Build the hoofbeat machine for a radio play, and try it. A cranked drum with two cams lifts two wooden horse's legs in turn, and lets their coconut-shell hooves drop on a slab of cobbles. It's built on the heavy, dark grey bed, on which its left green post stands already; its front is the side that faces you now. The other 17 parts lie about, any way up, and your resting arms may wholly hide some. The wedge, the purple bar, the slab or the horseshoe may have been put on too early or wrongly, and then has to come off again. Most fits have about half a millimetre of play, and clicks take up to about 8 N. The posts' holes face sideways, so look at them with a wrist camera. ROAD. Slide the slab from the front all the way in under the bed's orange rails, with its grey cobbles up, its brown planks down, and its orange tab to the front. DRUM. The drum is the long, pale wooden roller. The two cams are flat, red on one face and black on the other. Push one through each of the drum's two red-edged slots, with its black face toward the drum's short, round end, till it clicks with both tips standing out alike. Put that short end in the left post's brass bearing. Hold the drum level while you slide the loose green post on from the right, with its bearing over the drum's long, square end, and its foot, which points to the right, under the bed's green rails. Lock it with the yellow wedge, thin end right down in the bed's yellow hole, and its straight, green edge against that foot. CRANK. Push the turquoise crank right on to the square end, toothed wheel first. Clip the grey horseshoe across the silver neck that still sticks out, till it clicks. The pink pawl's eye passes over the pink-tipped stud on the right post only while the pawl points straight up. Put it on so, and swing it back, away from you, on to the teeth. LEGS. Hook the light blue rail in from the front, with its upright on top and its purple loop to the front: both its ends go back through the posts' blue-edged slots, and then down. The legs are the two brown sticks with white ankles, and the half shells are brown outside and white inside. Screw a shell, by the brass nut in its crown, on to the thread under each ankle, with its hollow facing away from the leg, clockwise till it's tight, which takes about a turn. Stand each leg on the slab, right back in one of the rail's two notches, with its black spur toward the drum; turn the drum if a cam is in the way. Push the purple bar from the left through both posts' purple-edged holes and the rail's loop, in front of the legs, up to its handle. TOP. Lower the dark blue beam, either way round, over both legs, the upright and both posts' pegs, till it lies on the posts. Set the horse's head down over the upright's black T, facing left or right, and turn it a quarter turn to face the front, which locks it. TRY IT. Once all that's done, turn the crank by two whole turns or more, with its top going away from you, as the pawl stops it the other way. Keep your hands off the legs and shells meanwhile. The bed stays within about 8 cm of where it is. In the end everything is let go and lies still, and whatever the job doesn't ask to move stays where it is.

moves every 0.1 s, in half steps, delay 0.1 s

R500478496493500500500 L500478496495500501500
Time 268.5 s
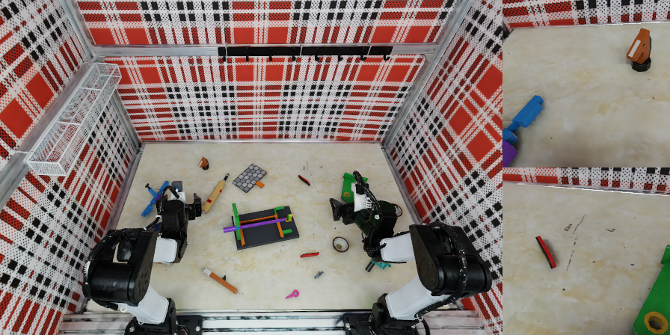C550 R580700383472532591596508526090 L436694382484533593599511513090

R499458490487500502500 L499458490487500502500
R500410493488500500500 L500412493490500501500
R500372500493500500500 L500376500493500500500
R499382502494500499500 L501386503494500499500
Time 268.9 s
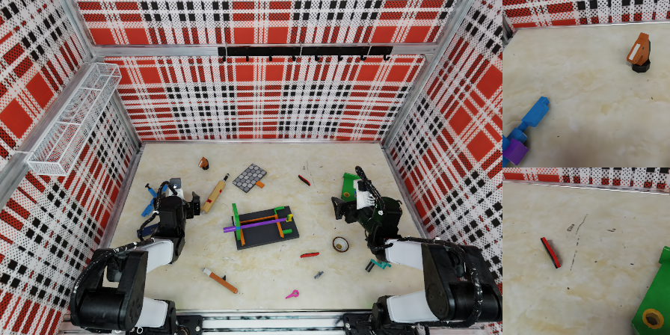C550 R580688382473534590596508526090 L436682381484534593598512513090

R500412496491500499500 L499414497491500499500
R494462475480494491500 L502458480482498492500
R488480461475490483500 L504474465479498485500
R479470421465478461500 L506468430471490471500
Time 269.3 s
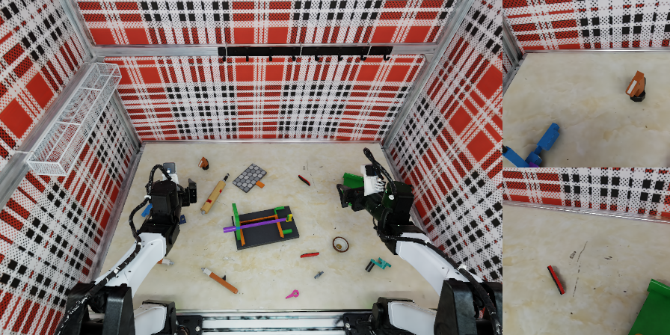C550 R581678380473540588596507527090 L435671380484538591599510513090

R471460388457466443500 L506458399464484458500
R466446355451450425500 L504446363456474449500
R471454332442442413500 L504450335447466444500
R478464327439436406500 L503454321442460445500
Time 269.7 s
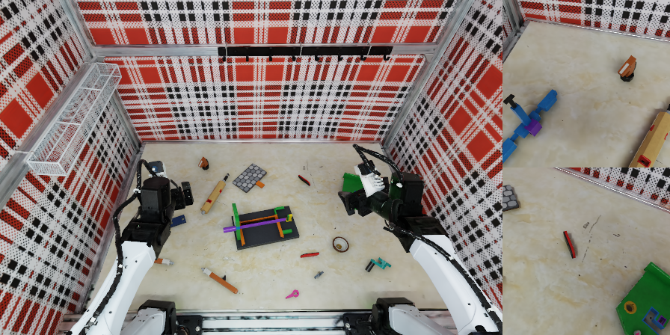C550 R576666368472556578590487542090 L435659367485550585597493521090

R486470325441434403500 L499460312437454449500
R494474344449438410500 L494464325443452459500
R501474364456442416500 L488462335448452470500
R499476402469456438500 L490464378465462480500
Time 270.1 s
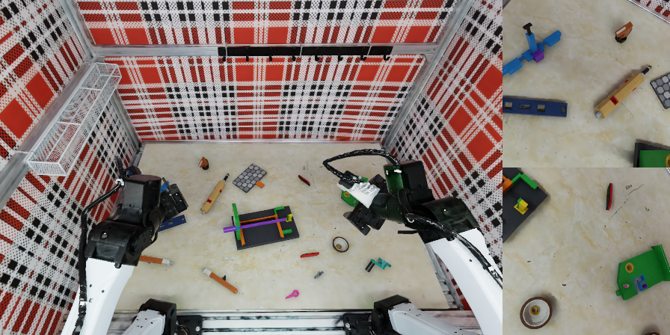C550 R568653345481582553554464576090 L437644342489570570586471542090

R494472434482468459500 L493466417477474489500
R504484458489482475500 L489488452483482497500
R510492471494492487500 L487498471487486502500
R512496479495498493500 L483504481491490504500
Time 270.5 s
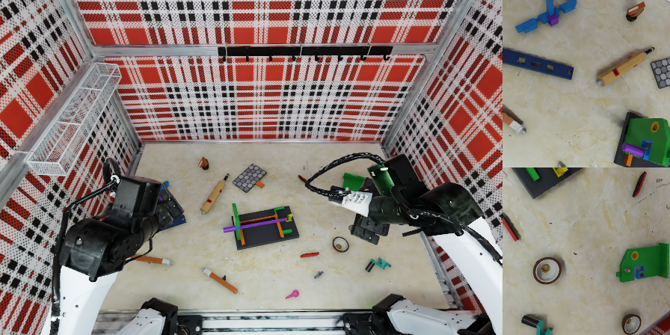C550 R566650339487588545536462585090 L438640333489577563580469552090

R509496484 L486498487495494504500
R505494487 L488494493499496506500
R504492489 L490492494500496504500
R502492492 L490494497
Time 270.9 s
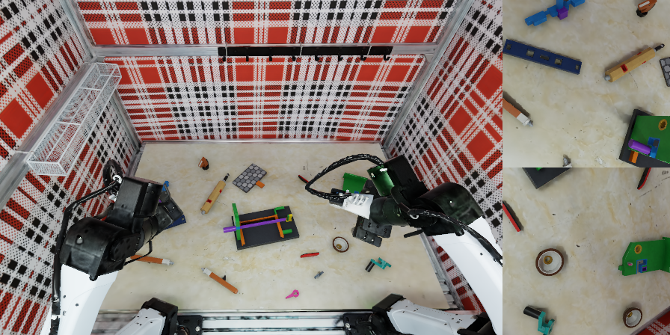C550 R567651338489589544536462586090 L437640332487578562579470554090

R501492494 L494496499
R500496496
hold
hold
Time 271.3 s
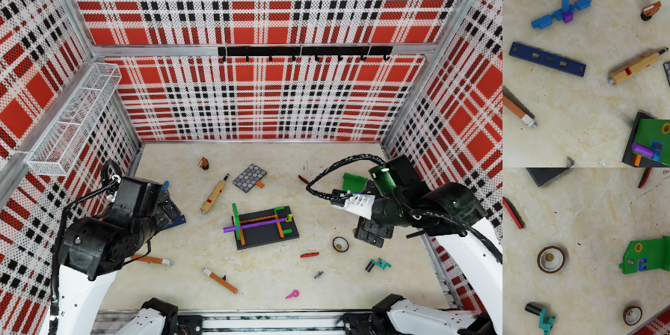C550 R568650337489589544535462586090 L436640332485578561579472555090

hold
hold
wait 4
L513512505493522508460
L524522510484544516460
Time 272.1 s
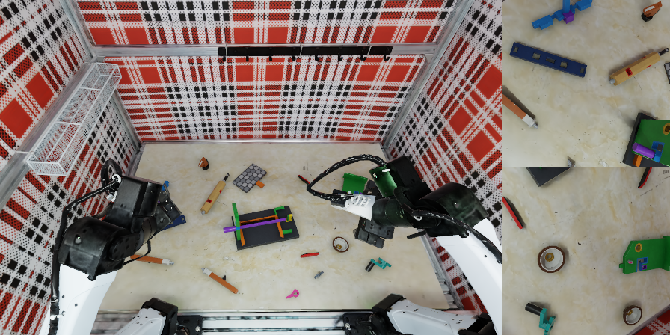C550 R568650337489589544535462586090 L436640332485578561579472554081

L544542519474574524473
L560558528468596527493
L567568532468610527500
L573572533471618525500
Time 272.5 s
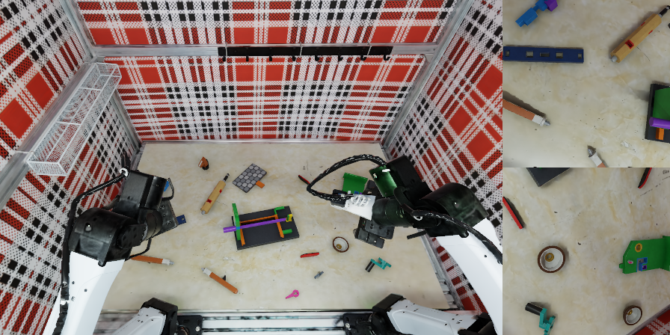C550 R568650337489589544535462586090 L442645335493584554595488530045

L574570532477622519500
L576568533483624513500
L574566532489624507500
L576566533495624501500
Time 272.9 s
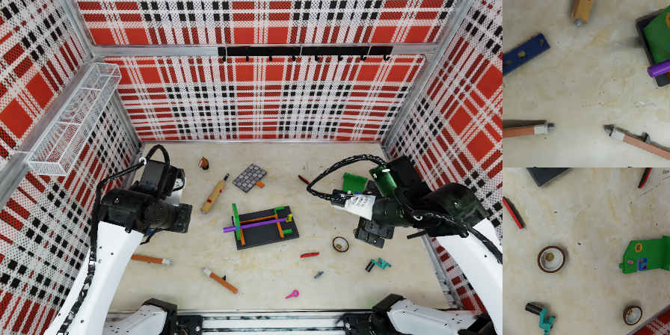C550 R568650337489589544535462586090 L453658340510593536595502470045

L577566531500624496500
L577564531506626490500
L577564531512622484500
L575564530515620479500
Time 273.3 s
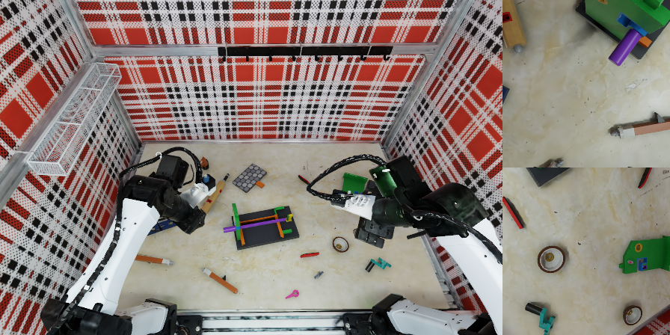C550 R568650337489589544535462586090 L461668344524594524569500428045

L568558526516604477500
L563552523517590475500
L555552509510558478500
L546554497503532483500
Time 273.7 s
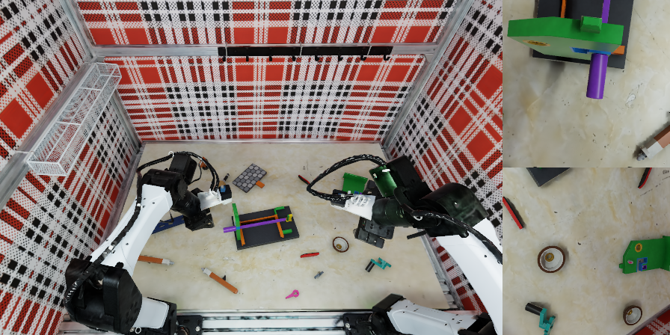C550 R568650337489589544535462586090 L469678349539591512526501403045

L536538491498516487500
L528520491497510489500
L521508492497506489500
L519506488497506489500
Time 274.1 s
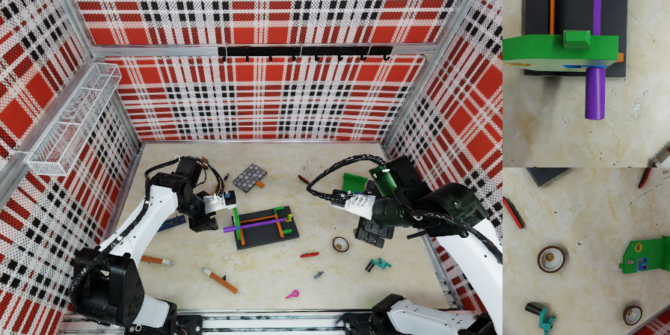C550 R568650337489589544535462586090 L471682349540591511522502403045

L518506485495506488500
L516506484494506490500
L514506485494504490500
L509502489497504494500
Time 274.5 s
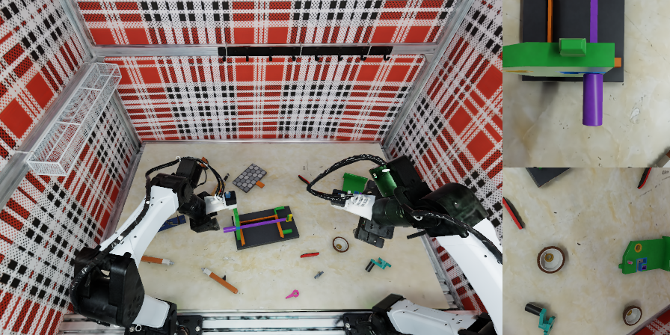C550 R568650337489589544535462586090 L473683349542590510521501402045

L506500494
L502498497
hold
hold
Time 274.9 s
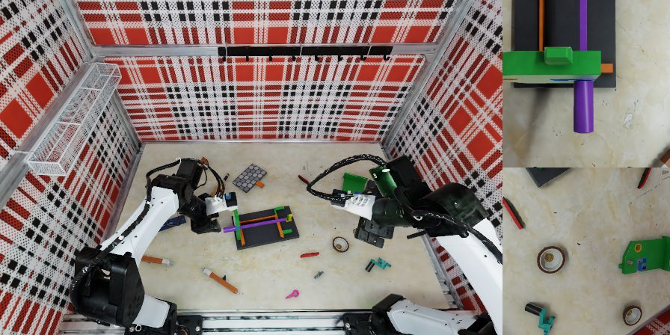C550 R568650337489589544535462586090 L474683348545589508520499402045

hold
L509516505503498499500
L519532511505498499500
L527544513505498496500
L528546519506496497500
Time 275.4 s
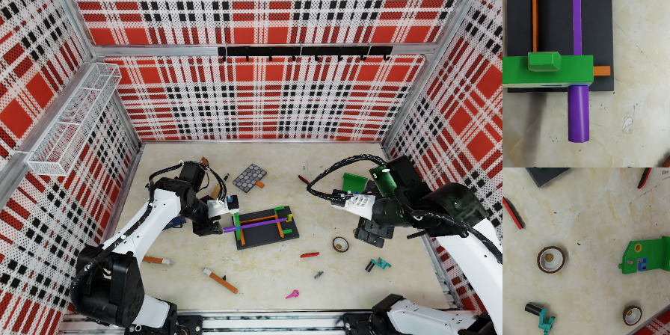C550 R568650337489589544535462586090 L475686347545589508518499402045

L525542521504496498500
L521540519
L516534516
L513532510499496502500
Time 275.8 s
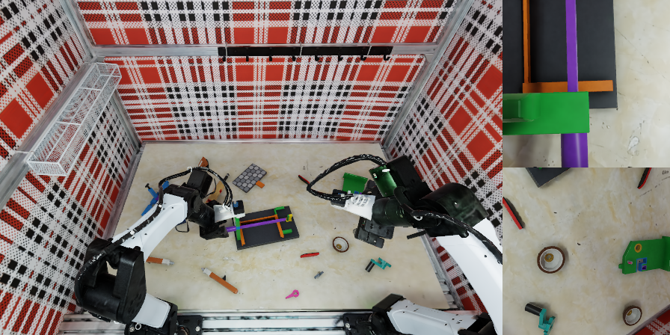C550 R568650337489589544535462586090 L479694348547588508517500401045

L507522509499496502490
L502516508499494502490
L498510508499494502495
L498508508498494503500
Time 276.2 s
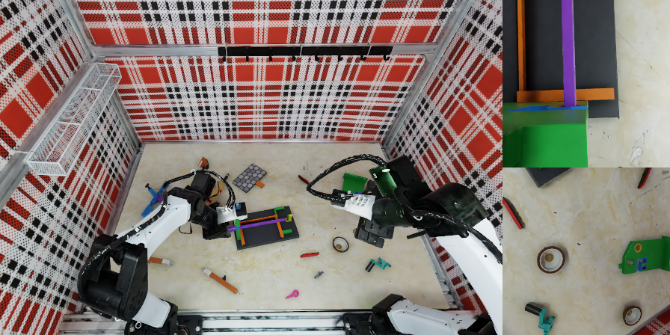C550 R568650337489589544535462586090 L481696348547588508517500401035

L498506508498494503500
L498506508498494503500
L498504508
L498502508
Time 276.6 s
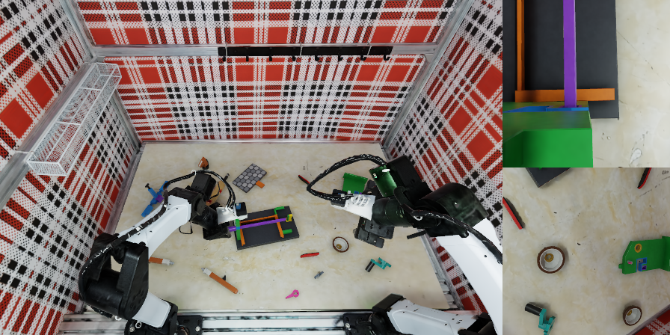C550 R568650337489589544535462586090 L481696348547588508518499402035

L497500505
L499498506
L500496504
L500496504
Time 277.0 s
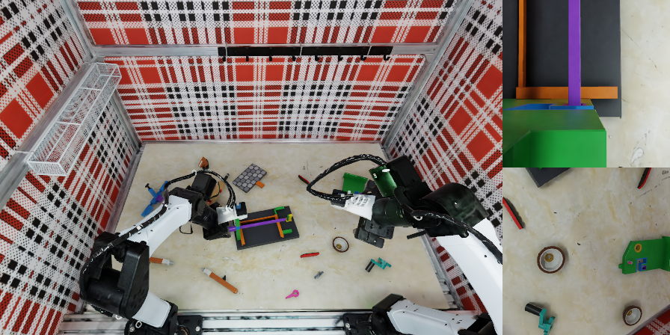C550 R568650337489589544535462586090 L480697348546589508520499402035

L501496503
L501496503
L501496503
L501496503
L501496503
hold
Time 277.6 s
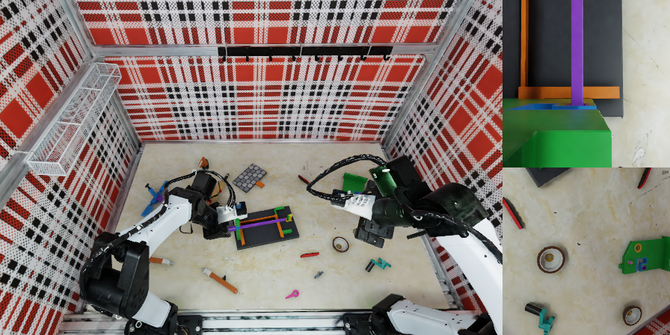C550 R568650337489589544535462586090 L480697348545589509520499402035

hold
hold
hold
L501500498500500500465
L500500500500500500465
